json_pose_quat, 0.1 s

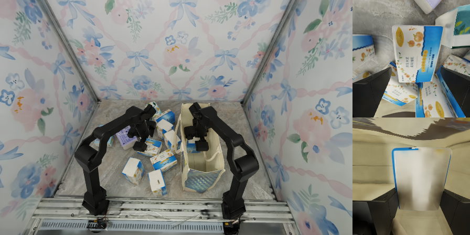R 323 -170 127, 6 1 -100, 100 7 6, 52. L 314 108 102, -4 -13 -99, 97 -24 -1, 86. Camera -126 -51 867, 63 1 -77, 3 -100 1
{"right": {"position": [0.323, -0.170, 0.127], "rotation": [0.018, 0.683, 0.730, 0.027], "gripper": 0.052}, "left": {"position": [0.314, 0.108, 0.102], "rotation": [0.038, 0.784, 0.617, -0.058], "gripper": 0.086}}

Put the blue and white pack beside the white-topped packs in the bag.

{"right": {"gripper": 0.011}, "left": {"position": [0.316, 0.110, 0.090], "rotation": [0.039, 0.785, 0.615, -0.057]}}
